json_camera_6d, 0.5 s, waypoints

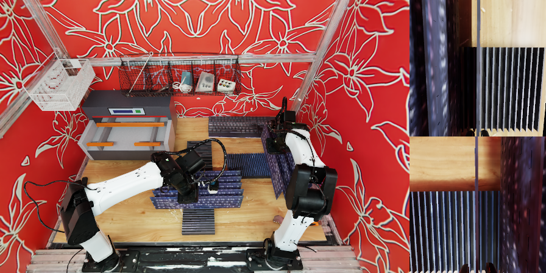R 312 65 903, 2 36 93, 100 -2 -1, 15. L -36 236 767, 32 62 72, 1 76 -65, 2. Camera 873, -2 -64 -76
{"right": {"position": [0.312, 0.065, 0.903], "rotation": [-0.020, -0.934, 0.356, 1.000, -0.024, -0.008], "gripper": 0.015}, "left": {"position": [-0.036, 0.236, 0.767], "rotation": [0.947, -0.216, -0.237, 0.009, 0.757, -0.654], "gripper": 0.002}}

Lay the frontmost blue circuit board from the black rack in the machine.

{"right": {"position": [0.306, 0.036, 0.872], "rotation": [-0.002, -0.925, 0.379, 1.000, -0.010, -0.019], "gripper": 0.016}, "left": {"position": [-0.043, 0.231, 0.752], "rotation": [0.954, -0.204, -0.219, 0.009, 0.751, -0.660], "gripper": 0.000}}
